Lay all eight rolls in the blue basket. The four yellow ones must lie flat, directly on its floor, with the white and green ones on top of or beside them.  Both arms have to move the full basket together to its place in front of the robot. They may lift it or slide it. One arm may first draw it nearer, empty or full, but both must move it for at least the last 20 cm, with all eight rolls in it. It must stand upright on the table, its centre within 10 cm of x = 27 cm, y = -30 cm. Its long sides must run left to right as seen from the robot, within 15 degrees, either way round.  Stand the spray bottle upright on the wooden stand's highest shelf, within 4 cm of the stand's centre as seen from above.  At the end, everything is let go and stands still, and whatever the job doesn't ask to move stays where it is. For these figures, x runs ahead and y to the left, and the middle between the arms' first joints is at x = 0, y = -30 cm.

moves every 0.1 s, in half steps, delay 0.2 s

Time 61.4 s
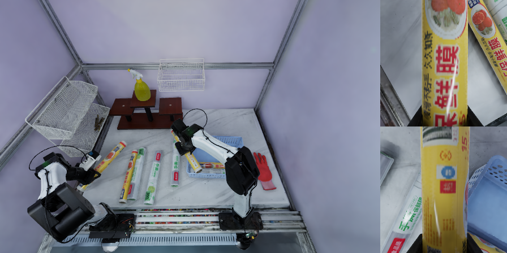C551 R490687363487594530585495552039 L379694329522591537589497455038

R547494520500432510490
R551496514498432508490
R553496513498430508490
R552496510496430508490
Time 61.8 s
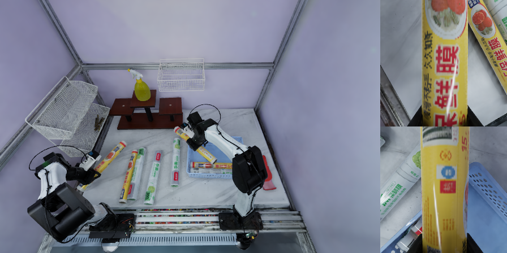C551 R502686369479594525568496573039 L379694329522591537589497455038

R549496512496430510490
R547500516496432510490
R549516516492434508490
R553526515490438506490
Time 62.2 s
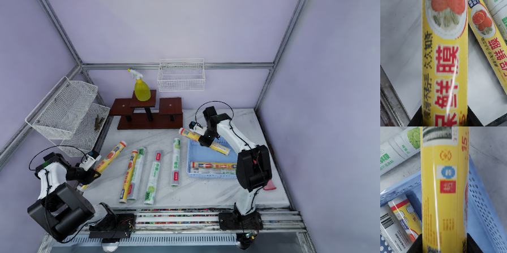C551 R516685373473594520546495589039 L379694329522591537589497455038

R544526508488448505490
R546526506488450507490
R548528508488452507490
R538526506488458507490
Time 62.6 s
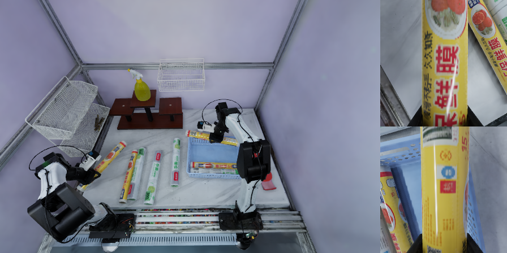C551 R528687378471595513523494597039 L379694329522591536589497455038

R518530497488470509490 L526498507500506500490
R495530486488480509490 L553496515502512500490
R481548483487488511490 L579496520502518498490
R479570483487492513490 L589502518498518496490
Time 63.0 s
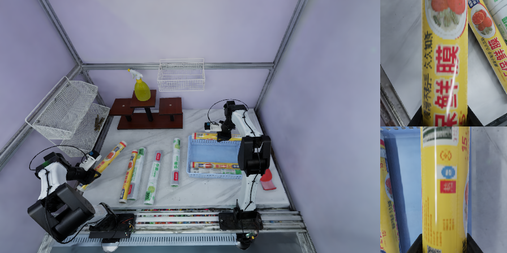C551 R537689381472596508507494600039 L380693329522591536588498453038

R479572485485494513490 L572510509494510494490
R478576493489496514490 L570512509494508494490
R478580501493498516490 L572512511494508496490
R478578497491498514490 L564512509494508496490
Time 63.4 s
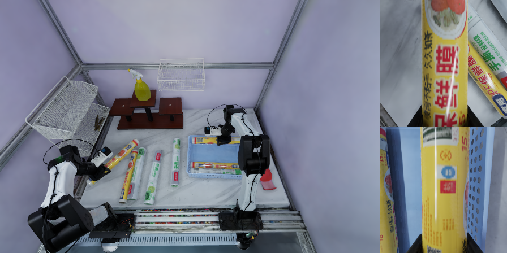C551 R537696379472596504503496600039 L393691333525590535582500442038

R480578497491500514490 L566510511496508498490
R480576497491500514490 L567510513496508498490
R482566495491500514490 L559510513496508498490
R482564495491500514490 L563510515496508498490
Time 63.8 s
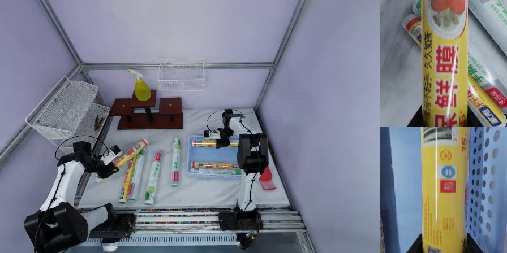C551 R537705379471596505502496600039 L404690335529590532576499435038

R482564495491500514490 L565508519496508500490
R480556491489500512490 L557508519498506500490
R480544489489498512514 L561506525498508500490
R482532489489500512509 L563502531500506500490
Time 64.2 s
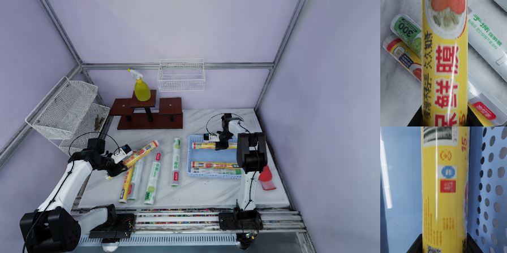C551 R536712380470595506502495600039 L416690337533590528569498428038

R485526487489500512508 L557500531500506500490
R485494485487500511500 L559498533502508500490
R485464485487500513500 L558496535502506500490
R485446485487500513500 L558498535502508500490
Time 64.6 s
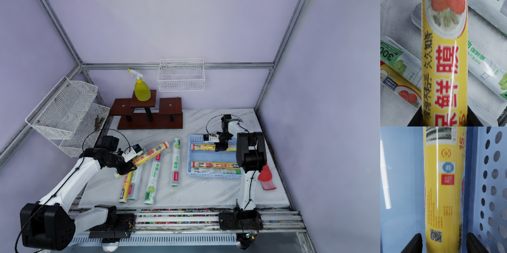C551 R536713380470595506502494600048 L427690339535591524563496422038

R483424485489500516500 L563498533502510500490
R483410481489498516500 L559498533502508500490
R485400477489498516500 L563498533504510500490
R485424477487500515500 L545500528504506500490
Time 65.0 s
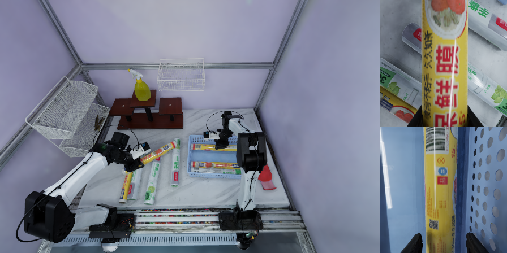C551 R536706381469595506502495600048 L436689342536591521557496418038

R505432474487504511500 L547500528504506500490
R523438473486510509500 L555500531502508500490
R535432478488514507500 L567500531502510500490
R551438482492518504507 L569502531504512500490
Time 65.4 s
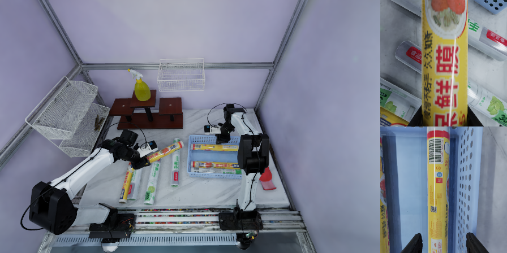C551 R536694382468594507503494600048 L444688344538591519552496414038

R563450483494522500507 L567502531504510500490
R573466483492524496505 L567500531504512500490
R553480486492518498500 L549502528502506498490
R555480491494520498500 L549502526502508498490
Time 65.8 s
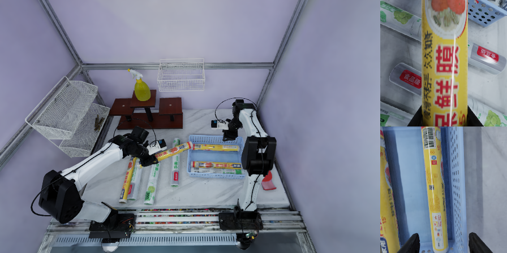C551 R546686382470595511512492599054 L455688347539591515544496410038

R558476491496522496500 L553504525502508500490
R572470493498526494500 L569504525502512500490
R556472495498522496500 L553508519500510500490
R558474495498522496500 L549508518500510500490
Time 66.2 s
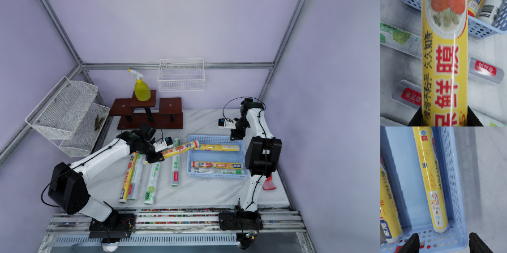C551 R557683382476596514521491597054 L463686350541590514539497408038

R558476495496522496500 L551508520500510500490
R570474495498526496500 L567506521500514500490
R554480495496522498500 L553510515500512502490
R556486495496522498500 L553512513498512502490
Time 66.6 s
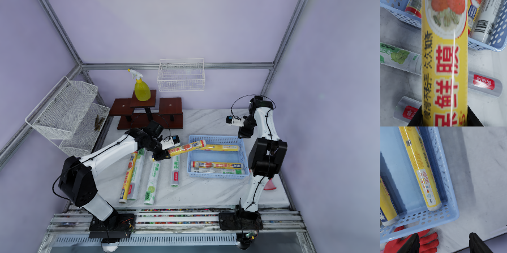C551 R568679383484597519531486594054 L471685353542590513533498406038

R558488495496522498500 L555512513498514502490
R566488499496524498500 L565510517498516502490
R548498498494520502500 L577512518498520502490
R524512497492512506500 L583512516498524502490
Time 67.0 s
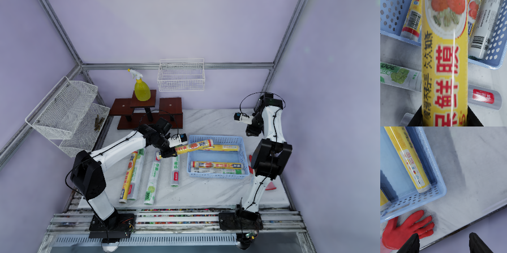C551 R579674384492597524540481590054 L480685356543590511528498404038

R498528494488506509500 L568514511496520502490
R488532495485502511500 L570518507496522502490
R488532497487502511500 L574522507494522504490
R490532498487502511500 L568522507496520502490
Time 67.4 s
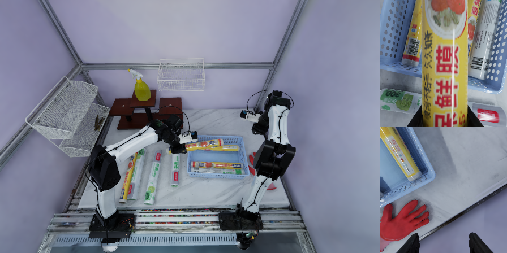C551 R586671384497596527545477586054 L492683360544590508519500402038

R490524500492502510500 L572530505500520504490
R490510500496502508500 L570534503504520506490
R492498502 L558530505506516504490
R494496502 L554534507512512507490
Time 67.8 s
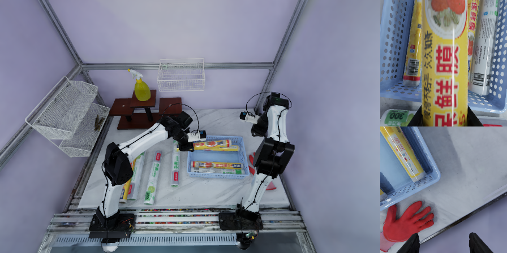C551 R586675383495598521546484587054 L503683363544590505510501401038

R496498502 L546538510516510509490
L549534520520508509490
L541534518518506507490
L535534518516504507490
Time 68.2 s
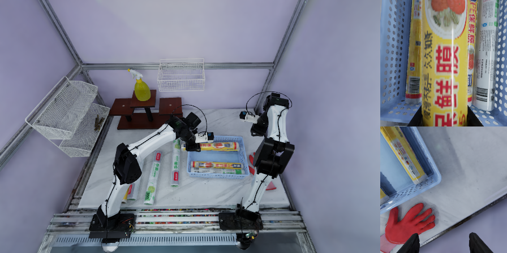C551 R585675384493597522547484587054 L511685363544590507504506400038

L529532517516504505490
L533528522516504503490
L533528520514504503490
L533528518512504503490
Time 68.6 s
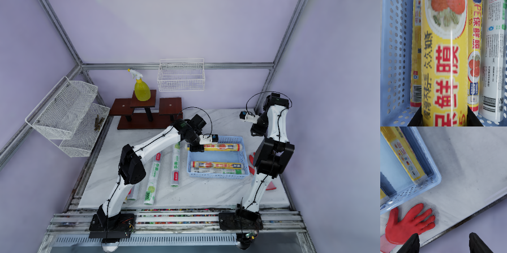C551 R585675384493597522547484587054 L515686364542590512502513401038

L531528517512504503490
L529528515512504503490
L527528515512504503490
L523526513510502502490
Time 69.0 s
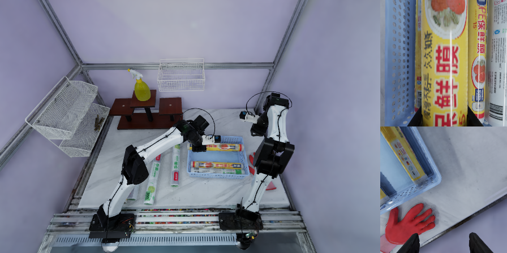C551 R585675384493597522547484587054 L518687365541590515500517401038

L519524513508502500490
L518522511
L516522511
L514524511
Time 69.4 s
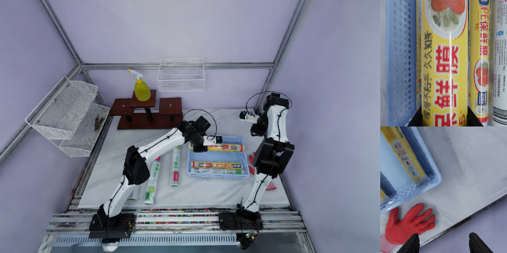C551 R585675384493597522547484587054 L520688365541590517499519402038

L514524509
L512524507
L508522502
L502514500
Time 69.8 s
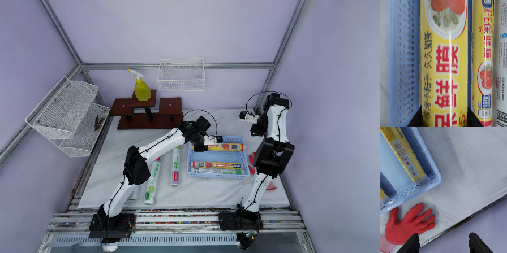C551 R585675384493597522547484587054 L521688367541589519499521402038

L500504500
hold
hold
L496502498
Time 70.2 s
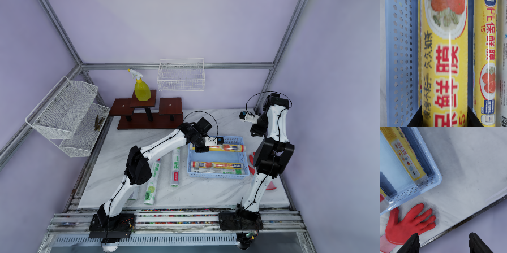C551 R585675383492597521547485587054 L522691367541589519498522402038

L496502498
hold
L498494500
L500492500
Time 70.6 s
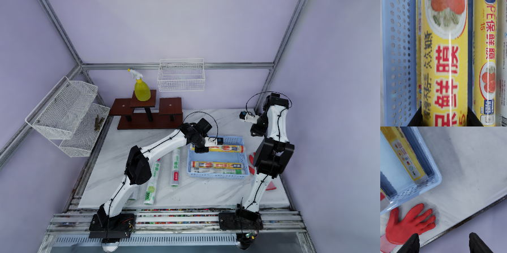C551 R585675383492597521547485587054 L522692367540590519498521402038

L500492500
L500492500
L500492500
L500492500
L500492500
L500494500
L500494500
L500494500
L498524502494500500490
L498554504490500498490
L498554504490502498490
L500574502486502497490
L504578510484502495490
L506576510486502495490
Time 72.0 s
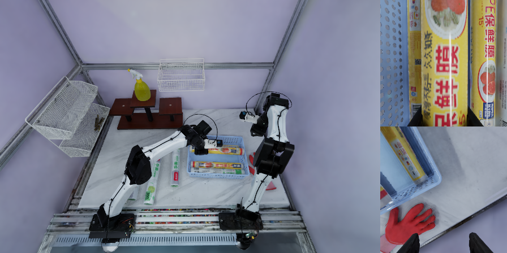C551 R585675384493597521547485587054 L521696366540590516498518402038

L502594504484502499490
L500600498482502501490
L502594502486504499490
L504588510492502498490
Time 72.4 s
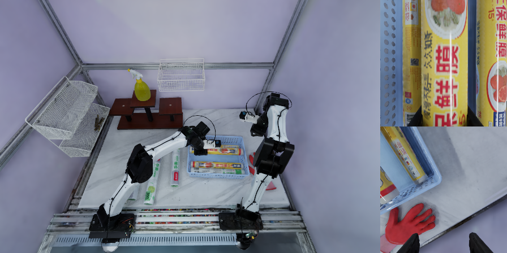C551 R585675384493597521547485587054 L521703368542590513498514401038

L501566528504502498490
L502548544514502499490
L502534536512502499514
L501530526508502500510
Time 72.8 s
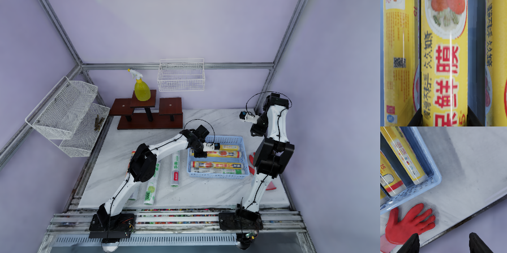C551 R585675384493597521547485587054 L521712370542590511498513401038

L497532514502502502509
L494536508
L492536506498500506500
L492538504498500506500
